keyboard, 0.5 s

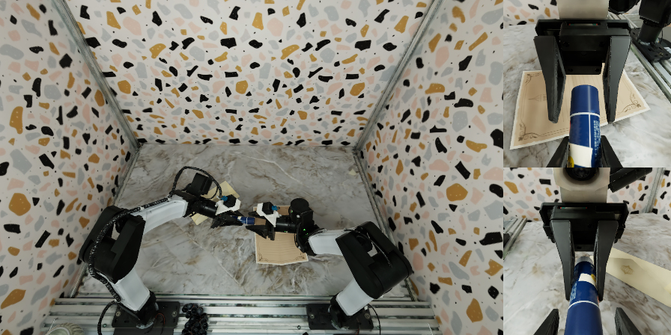R 7 741 354, -97 18 18, 18 1 98, 47. L -30 743 359, 91 39 -17, -17 -3 -98, 24. Camera 871, 1 78 63, 100 -1 0

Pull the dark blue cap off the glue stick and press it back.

R> d37 r15 s8 L> a13 f8 x24
